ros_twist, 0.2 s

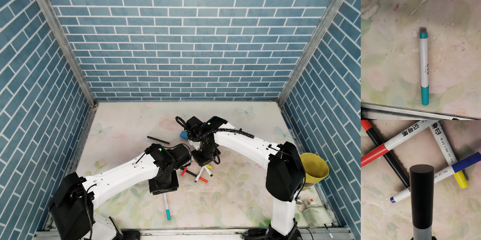R 270 -47 118, 0 2 -100, 50 -87 -2, 11. L 156 112 123, -1 1 -100, 18 -98 -1, 39. Camera -117 61 880, 63 -2 -77, -1 -100 1

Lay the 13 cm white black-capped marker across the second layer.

right_twist: {linear: {x: 0.153, y: 0.054, z: -0.022}, angular: {x: 0.01, y: 0.01, z: 1.09}}
right_gripper: {position: 0.004}
left_twist: {linear: {x: -0.001, y: -0.002, z: 0.000}, angular: {x: 0.00, y: 0.00, z: 0.01}}
left_gripper: {position: 0.039}
